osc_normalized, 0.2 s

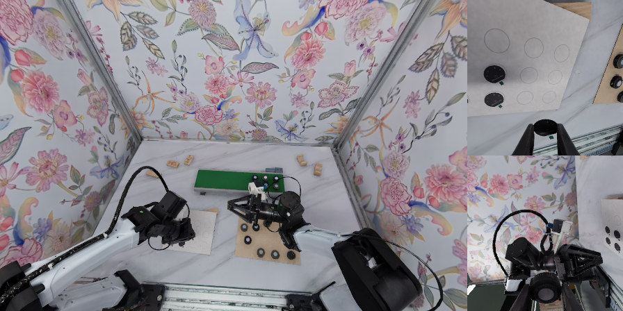R 253 -12 205, 13 99 0, -13 1 -99, 30. L 184 142 90, 14 -35 -92, 15 -92 37, 24. Camera -44 -36 809, 65 4 -76, 6 -100 -1

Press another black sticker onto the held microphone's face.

[-0.010, 0.008, 0.017, 0.016, 0.000, -0.008, 0.60, 0.033, -0.034, 0.105, -0.122, -0.025, -0.027, 0.58]
